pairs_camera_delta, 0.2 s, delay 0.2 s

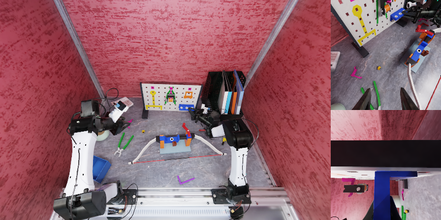R 174 -1 982, -75 -53 39, -3 61 79, 14. L -203 60 702, 53 -1 85, 71 56 -43, 44. Camera 879, 2 -63 -77

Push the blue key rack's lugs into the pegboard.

R: position x=+0 y=+3 z=+2 rotation rx=-0.8 ry=+0.2 rz=+0.3 grip=+15 | L: position x=+0 y=+0 z=+0 rotation rx=-0.1 ry=+0.0 rz=+0.0 grip=-1
